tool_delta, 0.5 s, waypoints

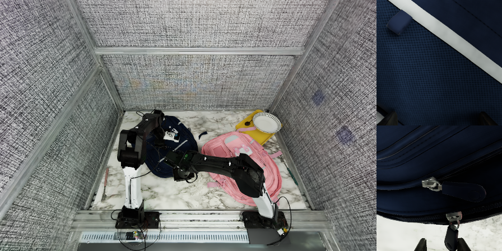R -37 839 324, -16 98 9, 97 14 22, 29. L -134 840 545, 29 96 0, -18 5 -98, 76. Camera 886, 0 77 64, 100 0 0

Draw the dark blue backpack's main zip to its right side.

R500507502497500500499 L498518524490502500501
